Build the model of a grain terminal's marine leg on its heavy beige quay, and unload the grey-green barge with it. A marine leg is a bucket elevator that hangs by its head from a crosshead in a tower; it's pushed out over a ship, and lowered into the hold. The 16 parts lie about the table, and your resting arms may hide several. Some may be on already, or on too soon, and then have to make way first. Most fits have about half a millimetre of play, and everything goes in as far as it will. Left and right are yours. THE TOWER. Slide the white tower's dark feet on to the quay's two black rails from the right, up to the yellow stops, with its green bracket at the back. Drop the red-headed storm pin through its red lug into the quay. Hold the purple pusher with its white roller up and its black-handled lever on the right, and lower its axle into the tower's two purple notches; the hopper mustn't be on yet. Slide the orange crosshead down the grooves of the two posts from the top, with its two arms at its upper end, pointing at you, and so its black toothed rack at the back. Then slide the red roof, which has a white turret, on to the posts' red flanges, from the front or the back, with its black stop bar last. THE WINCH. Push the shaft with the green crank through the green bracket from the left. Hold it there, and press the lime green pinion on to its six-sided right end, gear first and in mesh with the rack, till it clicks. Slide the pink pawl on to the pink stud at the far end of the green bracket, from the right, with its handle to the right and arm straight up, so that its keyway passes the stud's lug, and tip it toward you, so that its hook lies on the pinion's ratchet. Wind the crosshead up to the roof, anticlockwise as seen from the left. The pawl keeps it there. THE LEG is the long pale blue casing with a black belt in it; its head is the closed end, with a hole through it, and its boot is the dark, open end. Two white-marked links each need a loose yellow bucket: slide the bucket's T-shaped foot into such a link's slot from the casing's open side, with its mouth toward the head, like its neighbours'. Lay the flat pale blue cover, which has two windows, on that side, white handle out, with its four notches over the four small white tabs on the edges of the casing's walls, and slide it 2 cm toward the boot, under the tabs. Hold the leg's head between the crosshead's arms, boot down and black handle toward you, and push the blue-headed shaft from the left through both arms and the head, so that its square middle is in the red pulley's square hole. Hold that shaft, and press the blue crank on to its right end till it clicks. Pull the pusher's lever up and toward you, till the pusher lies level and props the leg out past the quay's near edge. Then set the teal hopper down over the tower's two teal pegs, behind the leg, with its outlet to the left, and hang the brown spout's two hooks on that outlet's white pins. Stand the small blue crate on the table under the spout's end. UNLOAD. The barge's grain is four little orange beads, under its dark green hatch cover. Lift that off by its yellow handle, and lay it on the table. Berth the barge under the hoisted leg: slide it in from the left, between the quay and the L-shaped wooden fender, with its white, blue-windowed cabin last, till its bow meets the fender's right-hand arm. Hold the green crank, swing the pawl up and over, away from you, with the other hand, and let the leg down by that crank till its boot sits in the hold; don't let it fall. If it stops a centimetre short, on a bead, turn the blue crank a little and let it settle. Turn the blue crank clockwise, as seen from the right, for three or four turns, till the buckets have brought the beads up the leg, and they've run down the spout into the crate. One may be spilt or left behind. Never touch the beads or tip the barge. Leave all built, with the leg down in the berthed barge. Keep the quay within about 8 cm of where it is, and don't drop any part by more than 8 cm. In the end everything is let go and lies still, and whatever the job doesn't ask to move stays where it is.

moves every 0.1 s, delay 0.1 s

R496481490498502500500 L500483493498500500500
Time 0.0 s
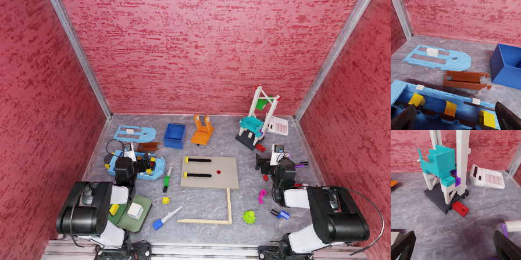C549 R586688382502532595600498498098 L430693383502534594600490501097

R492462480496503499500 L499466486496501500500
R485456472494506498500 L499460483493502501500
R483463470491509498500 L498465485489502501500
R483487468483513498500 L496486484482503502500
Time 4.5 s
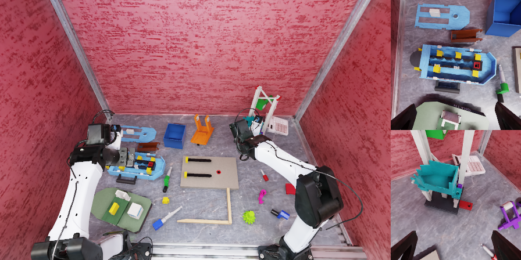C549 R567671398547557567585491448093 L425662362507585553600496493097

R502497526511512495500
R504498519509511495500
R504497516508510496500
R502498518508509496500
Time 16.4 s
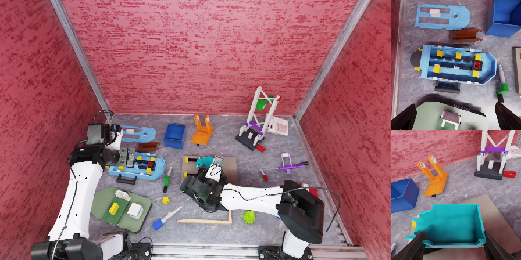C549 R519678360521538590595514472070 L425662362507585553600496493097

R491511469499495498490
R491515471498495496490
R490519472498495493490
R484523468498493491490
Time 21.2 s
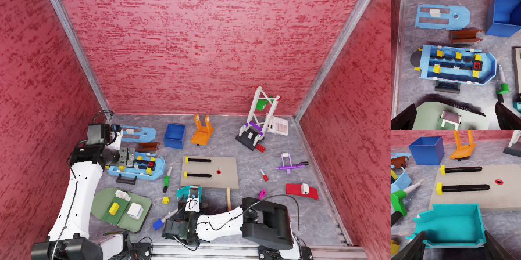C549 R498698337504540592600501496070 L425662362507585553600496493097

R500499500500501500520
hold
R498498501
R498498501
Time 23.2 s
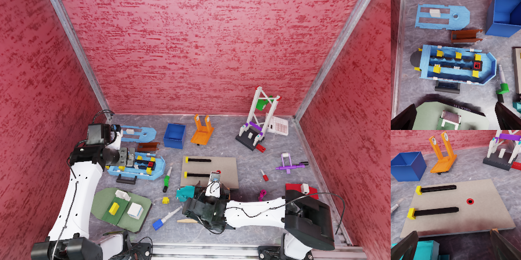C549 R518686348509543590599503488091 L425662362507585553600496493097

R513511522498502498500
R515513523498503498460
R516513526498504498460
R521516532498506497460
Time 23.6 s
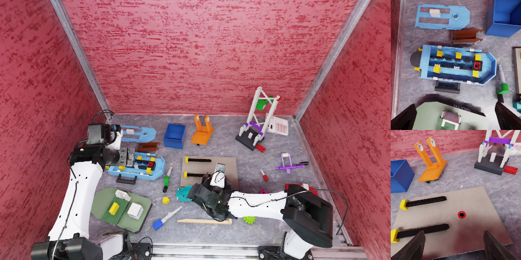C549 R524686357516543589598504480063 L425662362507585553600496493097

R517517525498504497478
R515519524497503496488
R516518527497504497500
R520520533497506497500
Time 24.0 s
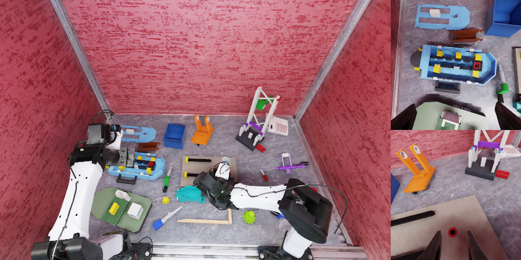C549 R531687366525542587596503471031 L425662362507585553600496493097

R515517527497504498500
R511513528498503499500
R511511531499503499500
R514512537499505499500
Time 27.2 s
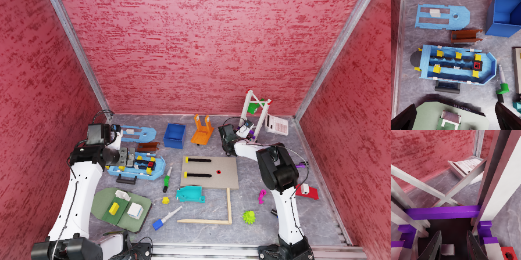C549 R569696420564540565571500430031 L425662362507585553600496493097

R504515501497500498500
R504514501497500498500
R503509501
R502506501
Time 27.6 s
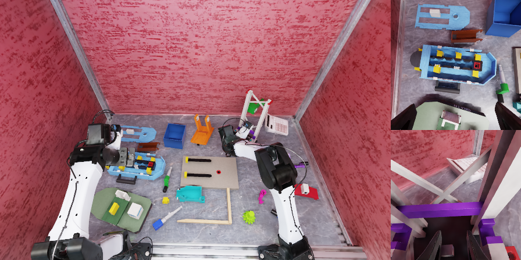C549 R570698420565540565571499429031 L425662362507585553600496493097

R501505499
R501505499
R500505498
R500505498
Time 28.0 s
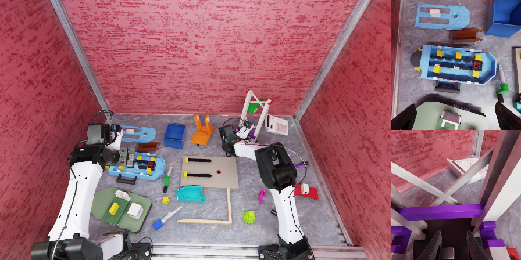C549 R570698421565539565571498429031 L425662362507585553600496493097

R500505498
R500505498
R500505498
R500505498
R500505499
R500505499
R500505498
R500505499
R497501496
R494496493
R488496487
R483497483
R484497483
R481499483
R480500484498497501500
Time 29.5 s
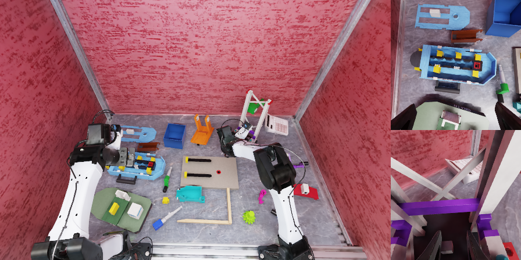C549 R569698419567538563569498428031 L425662362507585553600496493097

R480500486498496502500
R482500487498496502500
R482501488498496502500
R485496492501497503500
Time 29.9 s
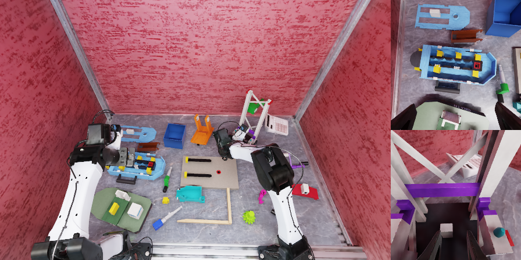C549 R565701415566540563571492430031 L425662362507585553600496493097

R484488498506498504500
R484487499507498504500
R485485500508499504500
R487484502508499504500
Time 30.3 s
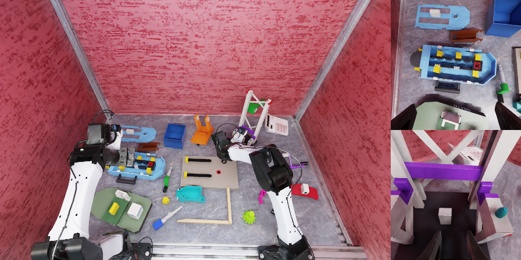C549 R563704413565543563573489432031 L425662362507585553600496493097

R490483503509500504500
R491483504509500504500
R491482504509500504500
R491482504509500504500
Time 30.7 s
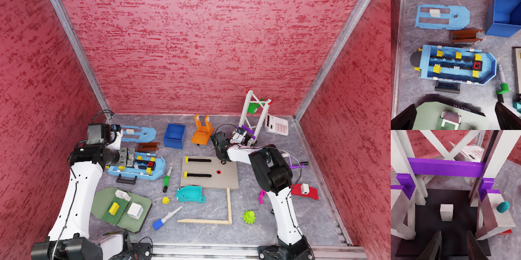C549 R562704413564543563573489433031 L425662362507585553600496493097

R492482504508500504500
R495483503507501503500
R498483503506501502500
R500484502504501501500
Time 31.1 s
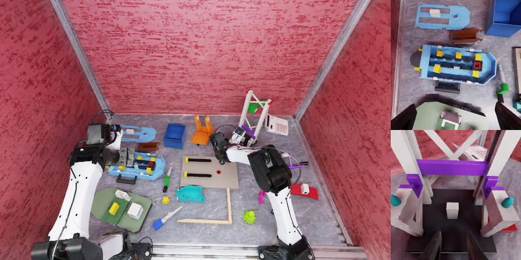C549 R560704413563542565574493433031 L425662362507585553600496493097

R500486502503501501500
R501489501
R501495500
hold
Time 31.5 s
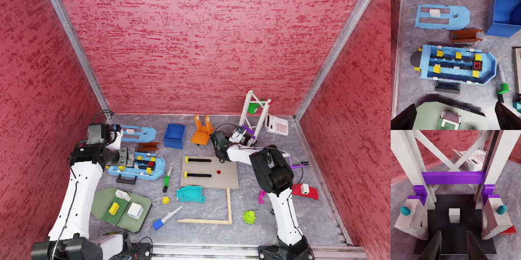C549 R560700413563541566574497432031 L425662362507585553600496493097

hold
hold
hold
hold
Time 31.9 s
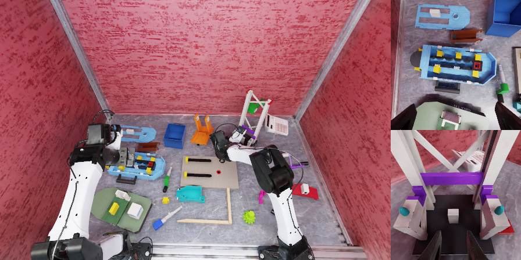C549 R560700413563541566573496432031 L425662362507585553600496493097

hold
hold
R505502508
R509506512501500500500
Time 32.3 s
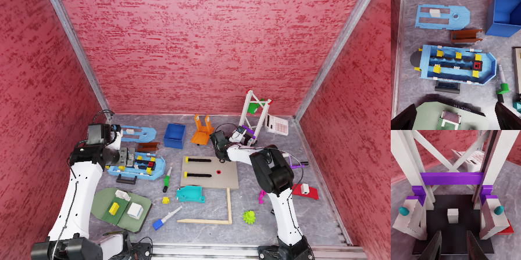C549 R560700413563541566573496432031 L425662362507585553600496493097

R510508515
R512512515
R510516514
R507520511497498499500
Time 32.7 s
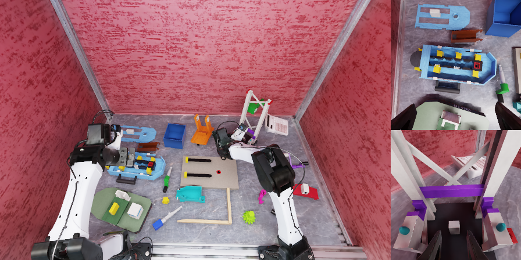C549 R563697416564539566572499431031 L425662362507585553600496493097

R505524509496497499500
R505525509496497499500
R504524508496497499500
R504525507496497499500
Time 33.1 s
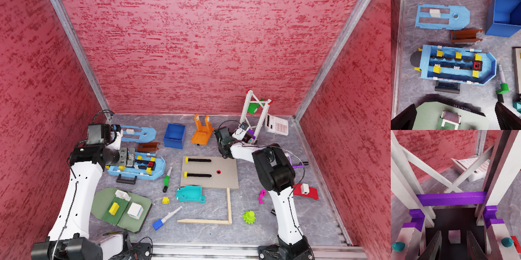C549 R565697418564538567572500431031 L425662362507585553600496493097

R503524507496497500500
R502523506496497500500
R501523504495497500500
R500522504495497500500
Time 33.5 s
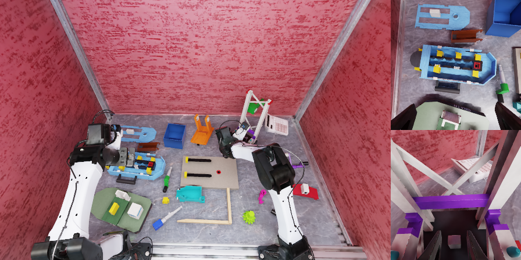C549 R566698420564537567572500431031 L425662362507585553600496493097

R500522503495497500500
R500522503495497500500
R500522502495498500500
R501519502496498500469
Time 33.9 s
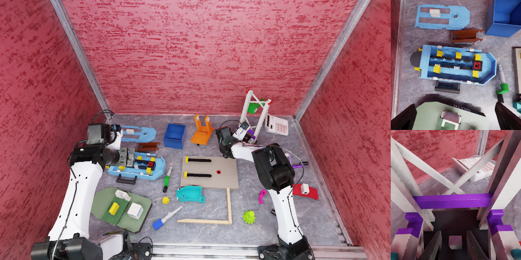C549 R566700420564538567573499432031 L425662362507585553600496493097

R500511501498499500469
R500503501500499500486
R499503500499499500485
R499503500499499500485
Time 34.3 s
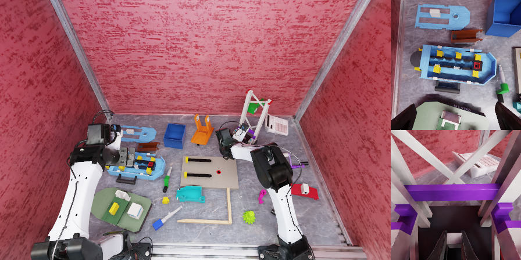C549 R566703421563539567574497432016 L425662362507585553600496493097

R499503500
R500503500
R500503499
R500503499
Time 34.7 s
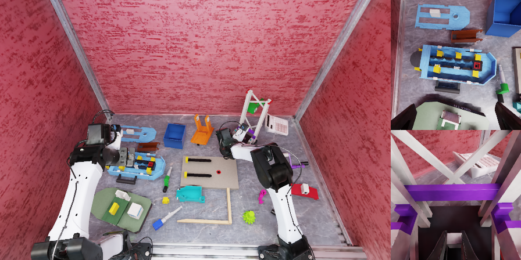C549 R566703421563539567574497433016 L425662362507585553600496493097

R500503499
R500503499
R500503499
R500503499
R500503499
R500503499
R500503499
R500502499
R500502499
R500503499
R500502499
R500502499
R500502499
R500502499
R500502499
R500502499
R500502499
R500502499
R500502499
R500502499
R500502499
R500491499
R500480499
R500470498
R500459499
R500448499
R500439498
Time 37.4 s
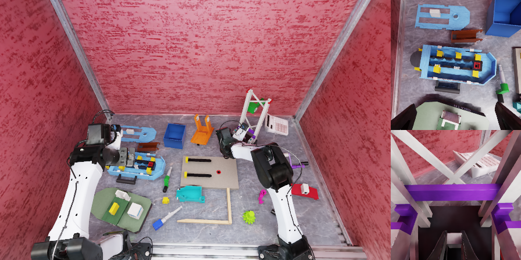C549 R566703421562541566574496433016 L425662362507585553600496493097

R501441499503501499490
R501444500506502499490
R502446503509502499490
R502446503510503499490
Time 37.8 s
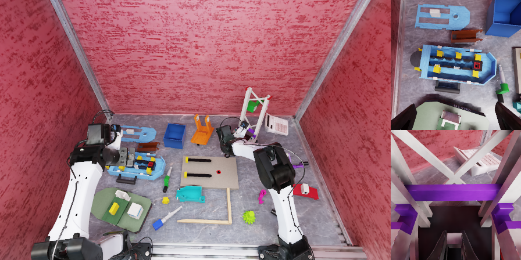C549 R566701420561546564575492435016 L425662362507585553600496493097

R502447503510503500490
R502447503510503500490
R502448505511503500490
R501450508513503501490
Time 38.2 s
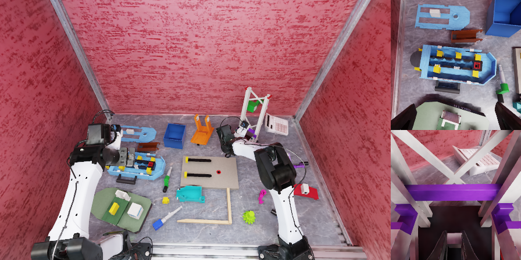C549 R566701419562547563575488435016 L425662362507585553600496493097

R500452511514503502490
R499455512515503502490
R500463510514503502490
R502477506510503501490
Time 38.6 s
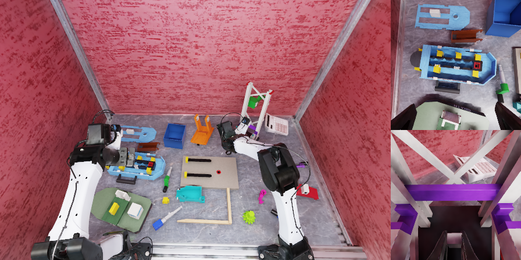C549 R566692420561545565575492435016 L425662362507585553600496493097

R502493503505503500490
R501505501
R500509500
R500510500
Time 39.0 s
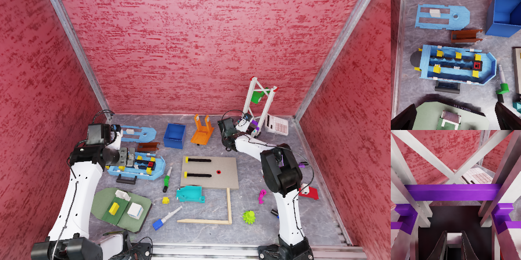C549 R567685421563540567574497433016 L425662362507585553600496493097

R499510500
R492510487499494500490
R485509474499489500490
R481508464498485499490
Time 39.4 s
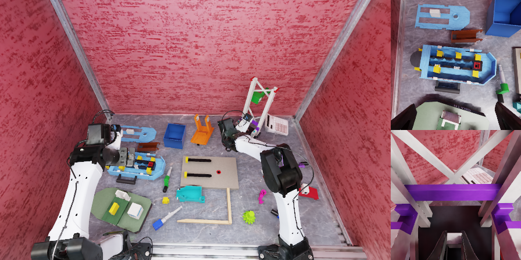C549 R566687419562539568574498433016 L425662362507585553600496493097

R474497462499481500490
R470484467503479504490
R471481470505480505490
R471484469504479505490
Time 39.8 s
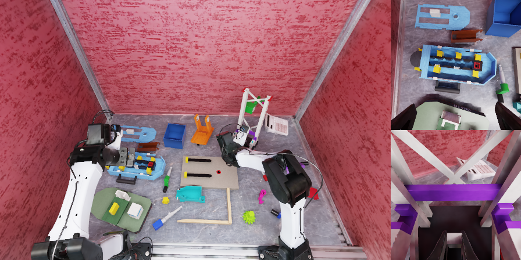C549 R561690405553540574583493444016 L425662362507585553600496493097

R470491468502479504490
R471497467500478503490
R470501466499477503490
R469503465499476503490
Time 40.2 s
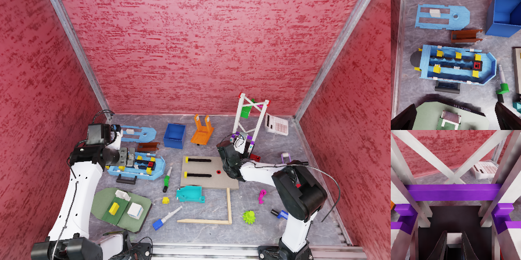C549 R554686394540539583591495458016 L425662362507585553600496493097

R471504468500478503490
R471508470500478503490
R471513472500478503490
R477511481499482503490
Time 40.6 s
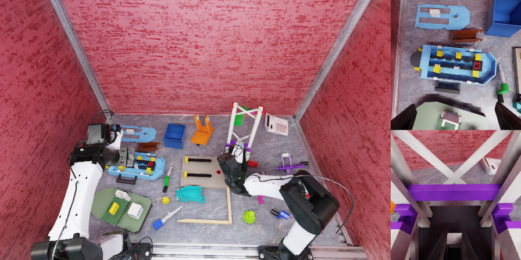C549 R548688383526539588596494474016 L425662362507585553600496493097

R480508485499484503490
R480504489500486504490
R481505487501486505490
R480508486501486504490
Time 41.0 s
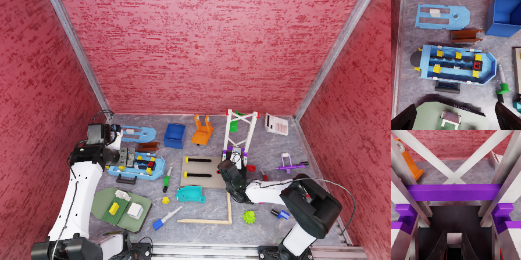C549 R545691378519540590598492483016 L425662362507585553600496493097

R480512488500487504490
R481513492500489504490
R482513495500490504490
R484516496499491503490
